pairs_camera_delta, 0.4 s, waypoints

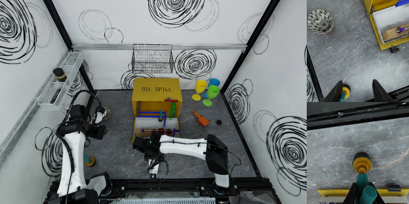R 7 323 788, 1 58 81, -100 -6 6, 21. L -277 151 740, 14 22 97, 95 26 -19, 47. Camera 901, 1 -64 -77

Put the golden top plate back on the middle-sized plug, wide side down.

R: position x=-2 y=+4 z=+5 rotation rx=+0.0 ry=-0.7 rz=+0.5 grip=-12 | L: position x=+0 y=+0 z=+0 rotation rx=-0.2 ry=+0.2 rz=-0.1 grip=+1
